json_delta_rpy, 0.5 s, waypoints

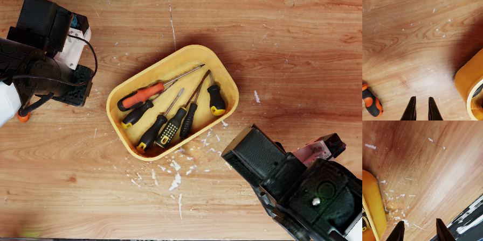R 176 -138 120, 17 0 -99, -84 -52 -14, 40. L 340 205 83, 16 -6 -99, -30 -95 2, 15. Camera 159 4 757, 17 0 -99, 1 -100 0

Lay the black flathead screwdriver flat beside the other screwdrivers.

{"right": {"rotation": {"roll": 0.0, "pitch": 0.1, "yaw": 0.0}}, "left": {"position": {"x": -34.9, "y": -150.0, "z": 3.1}, "rotation": {"roll": 0.3, "pitch": -2.3, "yaw": -15.0}, "grip": 0.17}}
